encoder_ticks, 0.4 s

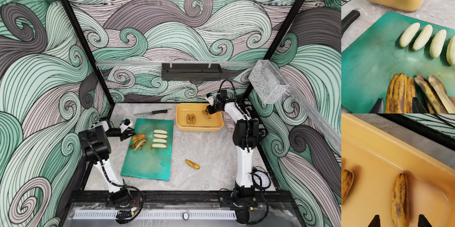R joints 3 136 118 -40 -15 -21, 586 -236 94, 52 28 -81, 47 -88 0, 40. L joints 24 116 75 -49 59 90, 387 314 85, 34 -79 -51, -92 -40 0, 30. Camera -134 62 892, 65 0 -76, 0 -100 0
2078,3593,3389,1597,1882,1809,40,2322,3370,2901,1490,2723,3071,30

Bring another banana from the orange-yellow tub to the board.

2077,3620,3363,1648,1878,1808,40,2322,3370,2901,1490,2723,3071,31
